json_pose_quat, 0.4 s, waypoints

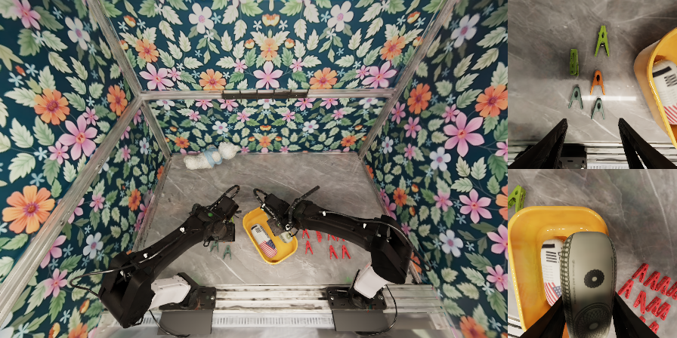R 247 -39 113, 34 7 -94, 48 -87 11, 54. L 202 191 104, 19 0 -98, 1 -100 0, 67. Camera -109 54 904, 63 1 -77, 0 -100 -1
{"right": {"position": [0.247, -0.039, 0.113], "rotation": [0.011, 0.952, 0.252, 0.174], "gripper": 0.054}, "left": {"position": [0.202, 0.191, 0.104], "rotation": [0.002, -0.995, -0.005, -0.097], "gripper": 0.067}}

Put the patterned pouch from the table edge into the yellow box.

{"right": {"position": [0.249, -0.029, 0.116], "rotation": [0.007, 0.948, 0.263, 0.179], "gripper": 0.043}}
